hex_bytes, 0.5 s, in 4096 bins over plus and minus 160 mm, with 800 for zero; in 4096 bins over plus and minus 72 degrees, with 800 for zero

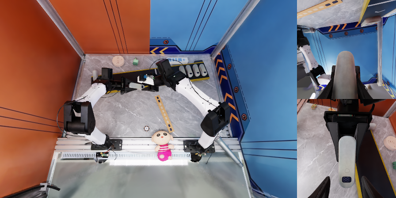R -27 648 342, -79 61 9, -3 -18 98, 51. L -83 673 347, 98 18 4, -1 -15 99, 34. Camera 853, 0 93 36, 100 0 0

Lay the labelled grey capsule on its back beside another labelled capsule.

7DB8088488017FD80471D8067FA8018008047FED73
